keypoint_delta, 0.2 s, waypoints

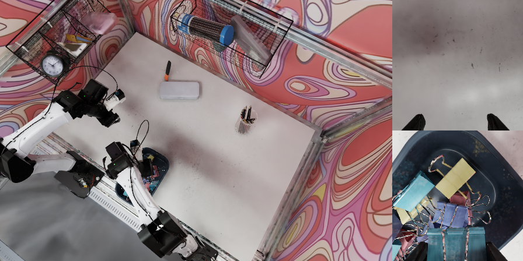R -213 933 125, 12 99 11, 97 -13 19, 51. L -360 901 356, 21 96 18, 68 -1 -73, 56. Camera 1037, 0 95 30, 100 0 0

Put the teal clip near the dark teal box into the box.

R474494482510497524500492527 L500500500503500497497500503
